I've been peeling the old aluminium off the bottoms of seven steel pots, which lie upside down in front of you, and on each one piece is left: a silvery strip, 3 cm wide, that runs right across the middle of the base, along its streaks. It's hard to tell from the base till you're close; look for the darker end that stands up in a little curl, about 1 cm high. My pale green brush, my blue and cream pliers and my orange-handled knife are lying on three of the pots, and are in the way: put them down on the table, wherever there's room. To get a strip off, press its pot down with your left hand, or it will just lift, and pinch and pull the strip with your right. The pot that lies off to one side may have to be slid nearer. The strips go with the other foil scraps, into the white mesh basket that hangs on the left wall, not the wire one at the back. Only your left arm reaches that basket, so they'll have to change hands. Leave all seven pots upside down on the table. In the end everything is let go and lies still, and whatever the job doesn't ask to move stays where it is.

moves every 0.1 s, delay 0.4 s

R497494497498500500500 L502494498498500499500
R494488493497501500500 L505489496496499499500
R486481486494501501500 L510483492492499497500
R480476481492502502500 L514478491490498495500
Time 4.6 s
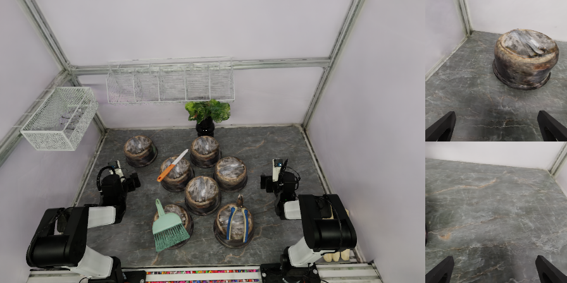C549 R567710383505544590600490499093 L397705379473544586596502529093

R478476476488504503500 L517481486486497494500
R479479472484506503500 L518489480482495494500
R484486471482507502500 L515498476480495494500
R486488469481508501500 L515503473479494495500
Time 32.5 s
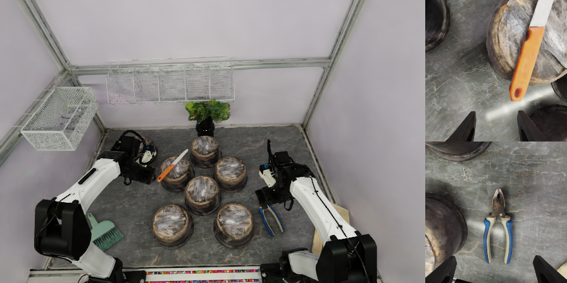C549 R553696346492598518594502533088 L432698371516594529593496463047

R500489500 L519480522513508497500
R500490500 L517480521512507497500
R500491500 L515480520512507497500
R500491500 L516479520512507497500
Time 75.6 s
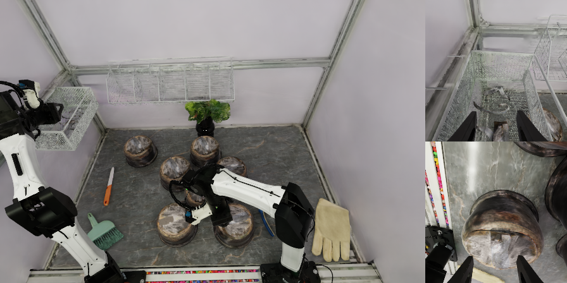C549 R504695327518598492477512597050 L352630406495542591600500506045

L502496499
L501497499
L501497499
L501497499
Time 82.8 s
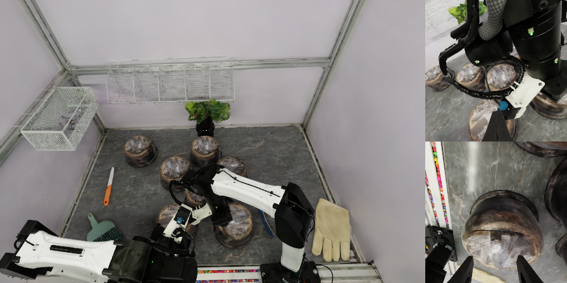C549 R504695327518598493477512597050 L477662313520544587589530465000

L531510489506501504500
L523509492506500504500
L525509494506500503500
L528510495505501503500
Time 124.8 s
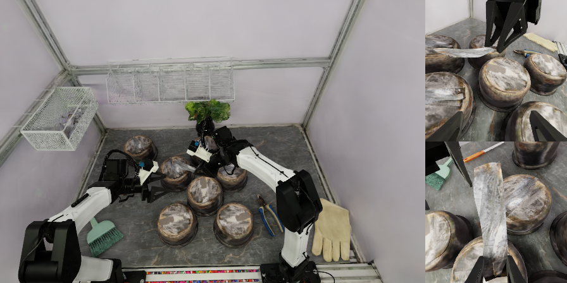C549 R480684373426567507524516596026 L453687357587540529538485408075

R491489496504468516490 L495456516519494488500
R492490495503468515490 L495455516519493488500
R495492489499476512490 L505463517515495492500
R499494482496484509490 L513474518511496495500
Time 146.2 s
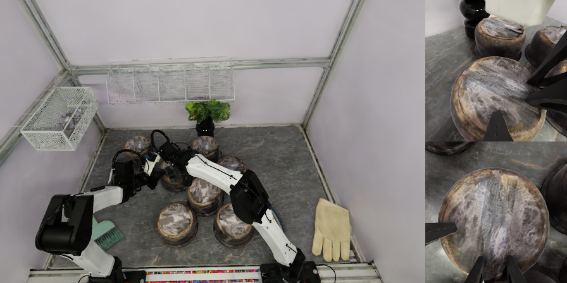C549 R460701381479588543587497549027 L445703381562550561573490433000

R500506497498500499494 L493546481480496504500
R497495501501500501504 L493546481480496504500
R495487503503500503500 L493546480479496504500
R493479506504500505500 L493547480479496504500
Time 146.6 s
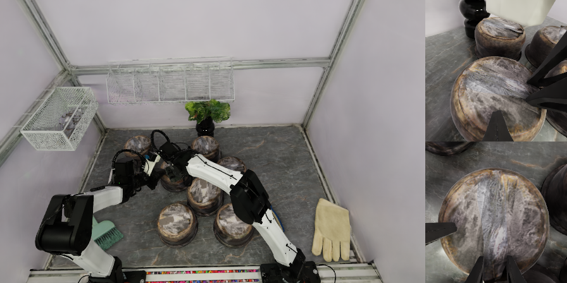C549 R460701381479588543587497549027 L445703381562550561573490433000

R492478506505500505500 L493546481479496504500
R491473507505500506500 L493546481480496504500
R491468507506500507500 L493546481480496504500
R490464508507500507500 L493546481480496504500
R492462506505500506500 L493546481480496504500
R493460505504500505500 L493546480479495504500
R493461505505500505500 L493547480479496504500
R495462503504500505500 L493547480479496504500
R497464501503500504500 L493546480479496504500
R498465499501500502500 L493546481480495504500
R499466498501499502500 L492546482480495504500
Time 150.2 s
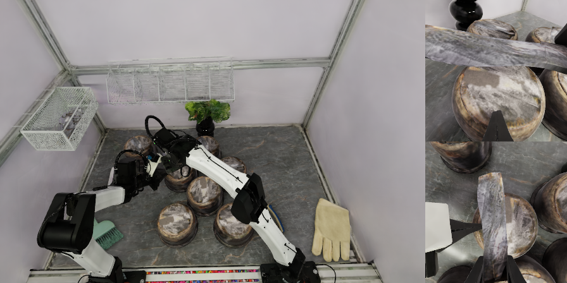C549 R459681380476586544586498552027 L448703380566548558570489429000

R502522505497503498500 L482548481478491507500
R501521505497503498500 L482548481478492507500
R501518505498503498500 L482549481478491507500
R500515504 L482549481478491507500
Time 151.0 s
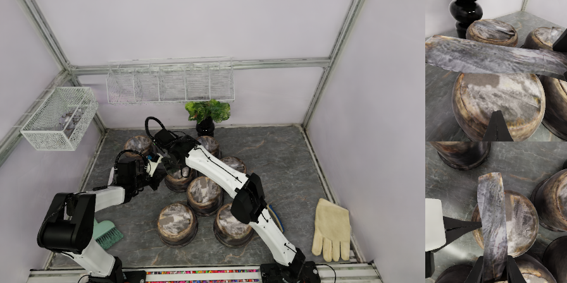C549 R459684380478588542586497551027 L448703380566548558570489429000

L482548481478491507500
L482548481478491507500
L482549481478491507500
L482549481478491507500
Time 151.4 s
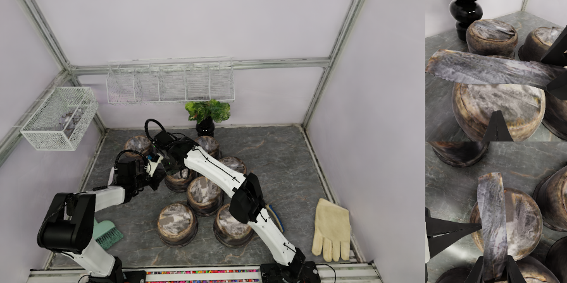C549 R459686380479588542587497550027 L448703380566548558570489429000

R502498501501499500490 L484536487483492505490
R502497501501498501490 L486524493488493504500
R502494500501496501490 L487513499494494503500
R501486500502495503490 L489501505499495502500
R499479499503490506490 L486497502500496500500
R499478497503485508490 L483492498503498498500
R499469497505480512490 L481486495505500495500
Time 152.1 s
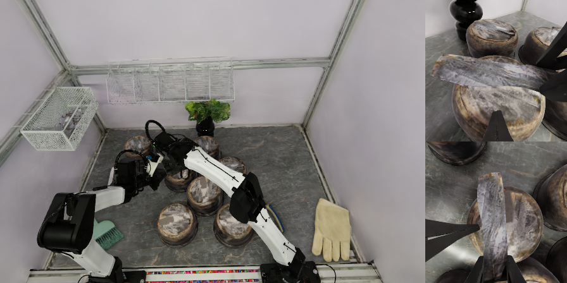C549 R460690380481589541587496550027 L448703380566548558570489430000

R497458498507476516490 L481481493507501494500
R494452499508473518490 L485475493509503493500
R492451499509471519490 L492466493512506493500
R492457496508470519490 L496459494515508492500
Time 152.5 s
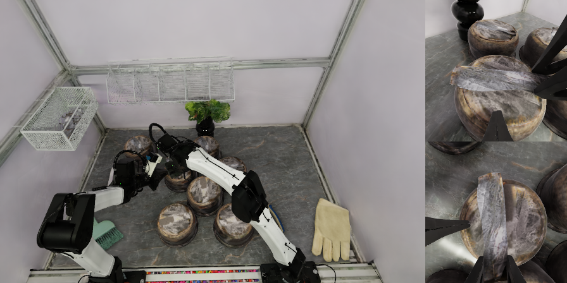C549 R462694380478590537582497557027 L445703380566546559571488430000

R494463493508469518490 L498458493516508492500
R495465492508468517490 L500460492516508491540
R496465491508468518490 L502462491516508491540
R497465490508468518490 L504461491516508491540
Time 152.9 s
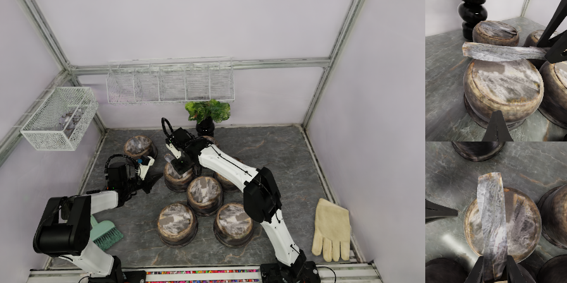C549 R464688382460585534569504572027 L441701377569541559569486429000

R500466488508468518490 L505459491516507491537
R501467487509467519490 L507458491516507491529
R502468485509467519490 L508458491516507491511
R503468484509467519490 L509458491516507492500
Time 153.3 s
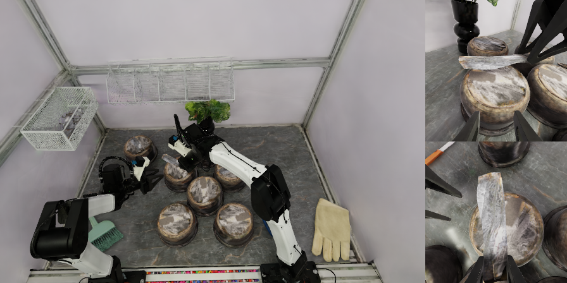C549 R466688383444579523549510586026 L442696374576530558563487424047

R503468483508467519490 L510459490516507492500
R503472482507467518490 L510461489516506492500
R504476481506467517490 L511462488515507492500
R505482482504467516490 L512464489514507492500
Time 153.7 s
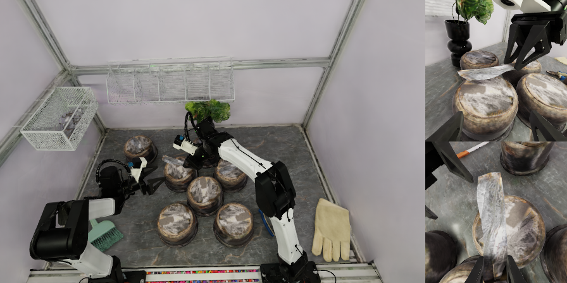C549 R469686384430571510525512596026 L444689372581518556558489420075

R507489480502467515490 L511466489514507492500
R509490478501467515490 L510469488513507491500
R511489476500468515490 L510469488513506491500
R508487475498476513490 L517472495511504494500
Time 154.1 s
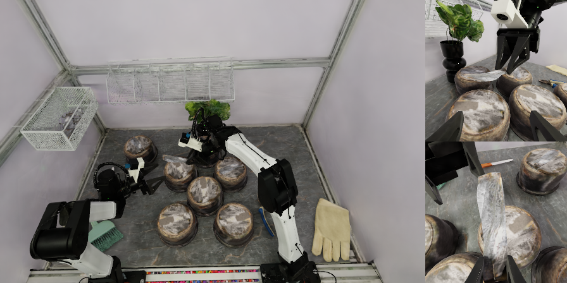C549 R471681384421561496498505600026 L447682369584506553554494416075

R505486474496484510490 L521474502509503496500
R502485474494490507490 L522479507506501498500
R499483480495493507490 L511482512505498498500
R497483484496495506490 L508485514504496499500
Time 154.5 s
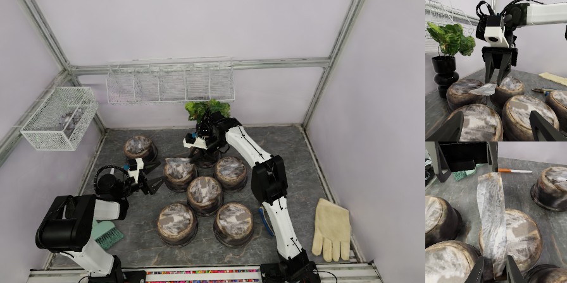C549 R473682385419554478472498596026 L451677366588495548548497412075

R497486486496496506490 L507488514503496499500
R497489489496497505490 L509489514502497499500
R497491492497498504490 L508490514502497499500
R497493494498499502490 L504491513502497500500
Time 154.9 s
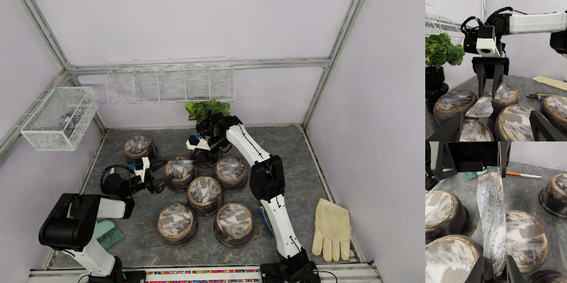C549 R475682383420553473467498594026 L457674366589493544544500410075

R498496497 L504491512502497500500
R498497499 L505490512503497500500
R500498500 L506489511503498499500
L504489511503498499500
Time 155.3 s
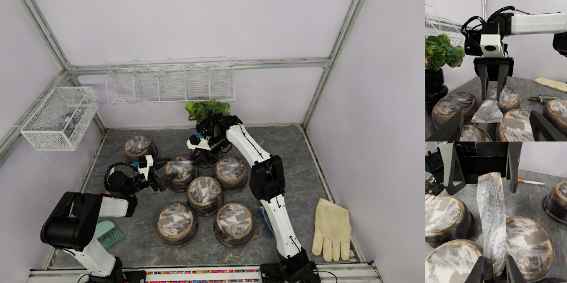C549 R474679380418548469465501594026 L461673368589493544545499410075

L502490510503497499500
L500490509503497499500
L500490508503498500500
L499490508503498500500
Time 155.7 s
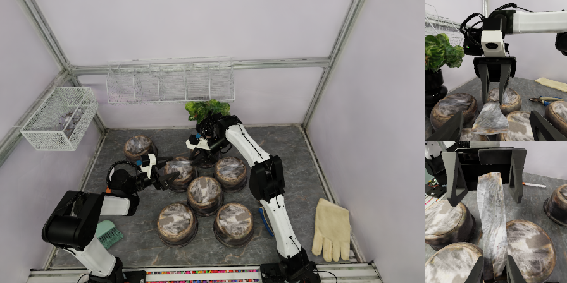C549 R474678379418548468464500593026 L463673369589493544545500410075

L499489508503498500500
L499489507503498499460
L499490505503498499460
L499493503502499499460
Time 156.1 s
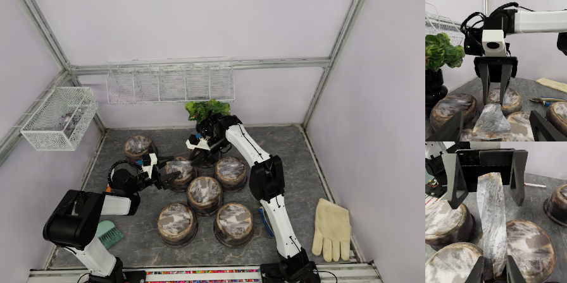C549 R474678379418548468464500593026 L463673369589493545545499411075

L499495501501499500464
L499495501501499500469
L499496501501499500469
L499495501501499499469
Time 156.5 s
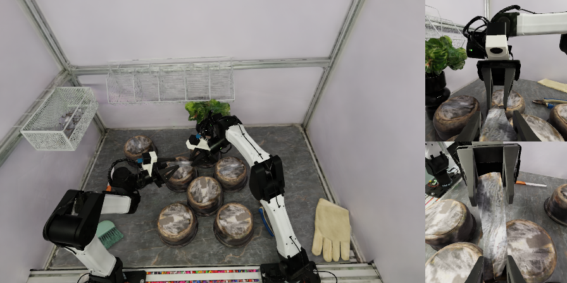C549 R474679380418548468464501593026 L463672371589492546546501411032

L499495501
L499495501
L499496501
L499496501
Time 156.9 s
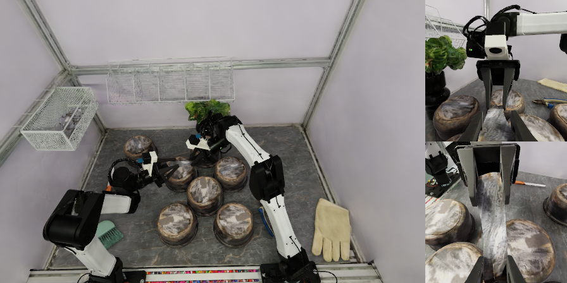C549 R474679380418548469465500594026 L463672371589492546546501411032

L499496501
L499497501
L500497501
L500498501
L499498501
L499498501
hold
R500501500500500500525
R499501500500500500525
R499501500500500500517
R498499501 L502504495500503502490
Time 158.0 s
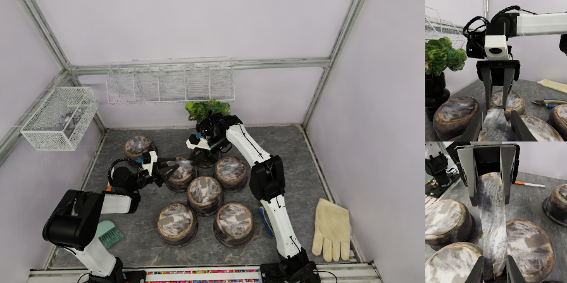C549 R474678380418548469465500594026 L463671371589492546546501411032

R498498501 L502504495500503502490
R498498501 L502505495499503502490
R498498501 L490503492499503502490
R499498502 L478501490499503502490
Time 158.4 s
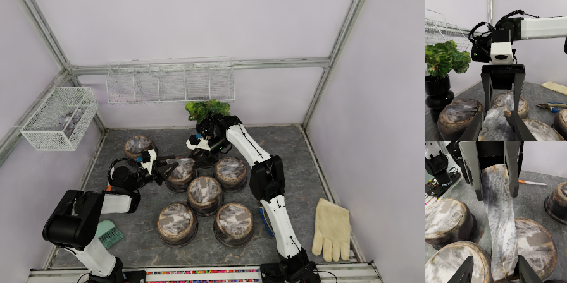C549 R474679379418548468465502594050 L463670372587490548549501413032

R505500503502500500500 L468492493497498502490
R510501504502501498500 L466486497495494501490
R515503505502501497500 L466480502494490501490
R519504505502501496500 L468483504491490501490
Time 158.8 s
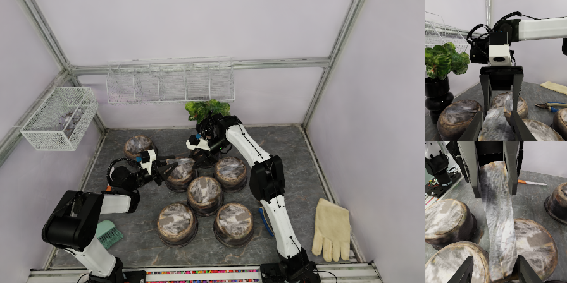C549 R474679379418548468465502594050 L461668372588490547548503412032

R522505506502501495500 L468487509488489500490
R524505506502502495500 L467487512488488500490
R523505505502502495500 L465485513489487500490
R522505504503501495500 L464485513489487500490
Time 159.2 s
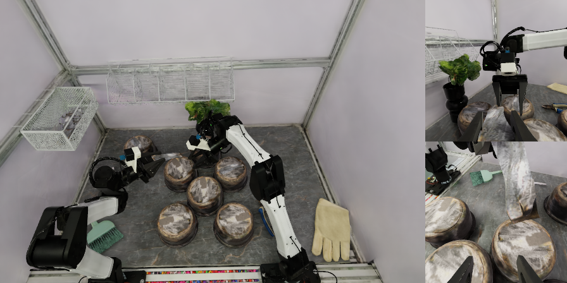C549 R475679379419550469464500593050 L450659370584488553554507416032

R522505504503501495500 L464484514489486500490
R522506504502501494500 L464485514489486500490
R523506504502501494500 L464485513489486500490
R523506504502501494500 L463485512489486500490
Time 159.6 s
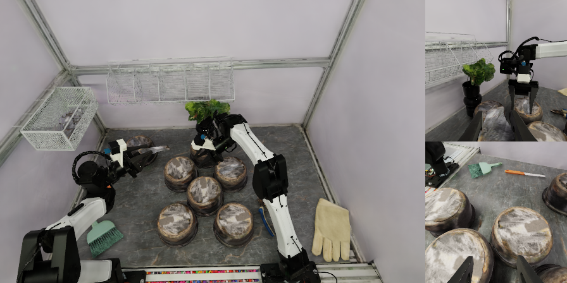C549 R481681381421554472466499594050 L438648372575491565565504425032

R523506504502501495500 L463485512490486499490
R523506504502502495500 L463484512490486499490
R522506504502502495500 L463484511490486499490
R522505504502501494500 L463483511491486499490
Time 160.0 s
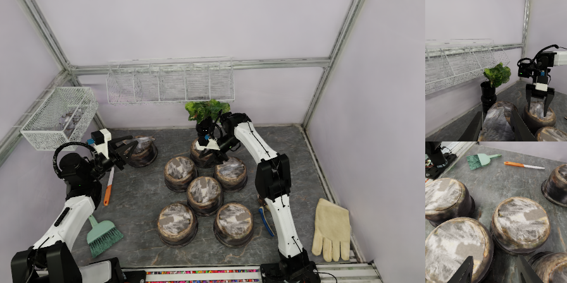C549 R486683383423558474466497594050 L427638375566494575576503435032

R522505505503501495500 L463483510491486499490
R522505505502501495500 L462484510491486499490
R523505505502501495500 L461484511491486499490
R523505504502501495500 L460487513490486499490
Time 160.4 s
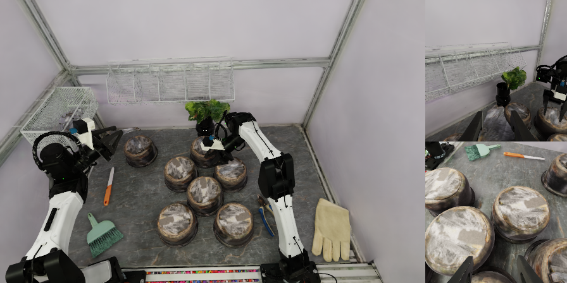C549 R492684384425562477468497595050 L416628377554497584584501446032

R523506503502501494500 L460490515489486498490
R523506502501501494500 L459493515489486497490
R523505503501501494500 L458494515490486497490
R522506503501501494500 L457495515490486498490
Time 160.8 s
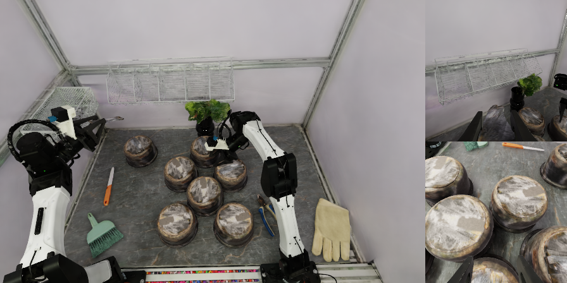C549 R497685386428566480469495595050 L406616378542499591591502458032

R523506502501502494500 L455498518490486498490
R523506502501502494500 L453500520490485498490
R523505502502501495500 L453504520491485497490
R522505505503501495500 L452508522491485497490
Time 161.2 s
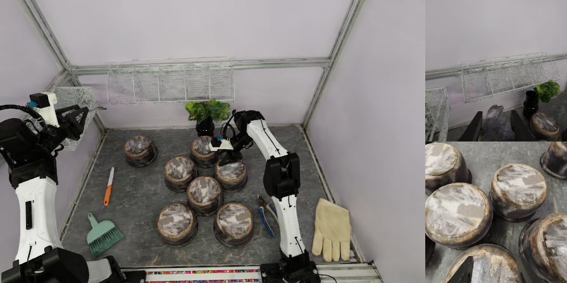C549 R502687388431570482469494595050 L394608381529502596596501471032

R523507505502501495500 L451510522491486498490
R522507505502501495500 L450510523492486498490
R523507505502501495500 L449513525492485498490
R524507505503501494500 L450517526492484498490
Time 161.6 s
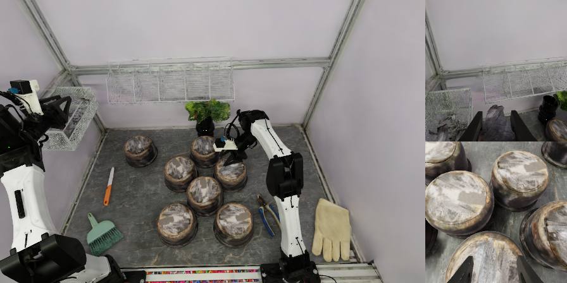C549 R507688388434573484470493595050 L382602386515505599599500485032

R522506504503501495500 L454518524492485498490
R523506505503501495500 L460529526489490498490
R523506506503501495500 L466539527485495498490
R522506506503501495500 L472543527484498498490
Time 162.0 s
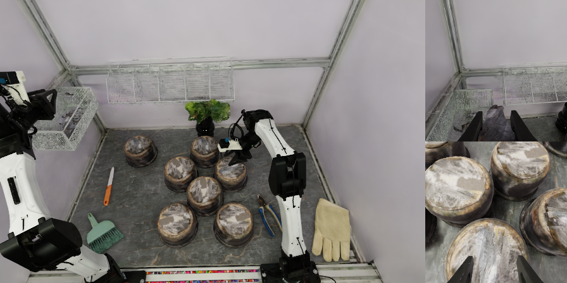C549 R512690390436576486471493596050 L370601391503508600600500497032

R522507505503501495500 L477551525483500497490
R521506504503501495500 L482553521483501497490
R519505504503501495500 L486549518485501498490
R517504505502501496500 L489542515488501498490
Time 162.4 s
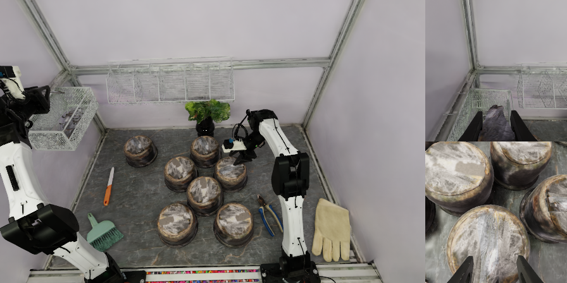C549 R517691391439579489472491596050 L360604398494514599600501506032

R513503503501500497500 L491538511490501498490
R509503502 L494533508492501498490
R507502501 L495530507494501499490
R506502501 L494531507494500498490
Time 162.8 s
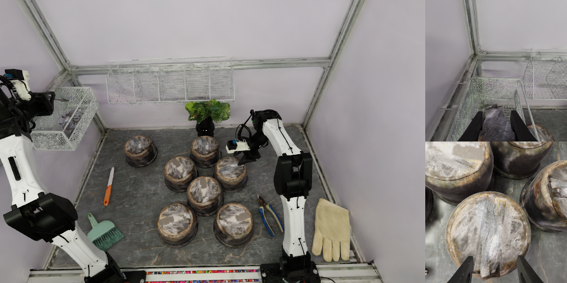C549 R522693392443582492473490596050 L355616404494528596600500506032

R506501501 L494530507494500498490
R506501501 L496522505496500499490
R505501501 L496520505497501500490
R503501500 L496521505496501500490
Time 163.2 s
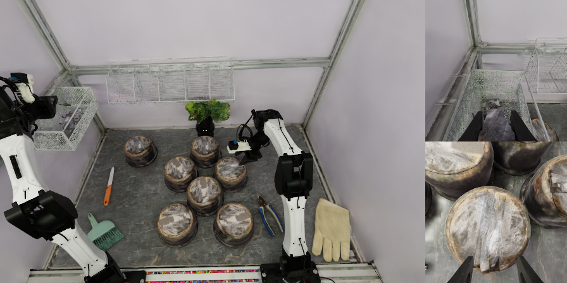C549 R523693392444582493472490595050 L354622405495533594600500505032

R501502500 L497516504
R500502499 L498511504
R500502500 L498511504499500499515
R500503500 L498511504499500499515
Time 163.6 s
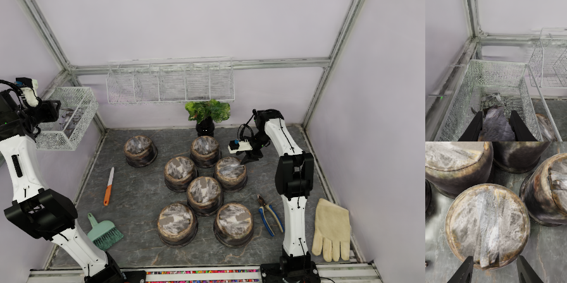C549 R525692393444583493472489595050 L354626406495536593600499506032

R500504500 L498511503499500499514
R500505500 L498508503
R500504500 L499506502
R500504500 L499503502
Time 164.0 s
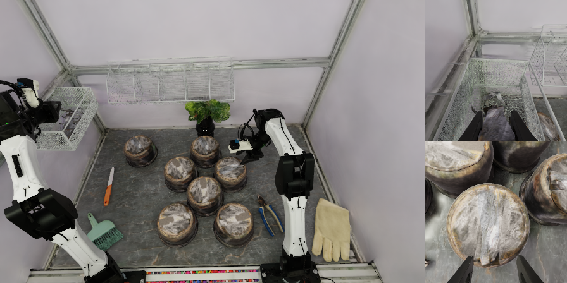C549 R525692393444583493472489595050 L353627406495536593600500506045

R500504500 L500503501
R500504500 L500502501
R500503500 L500502501
L500502500
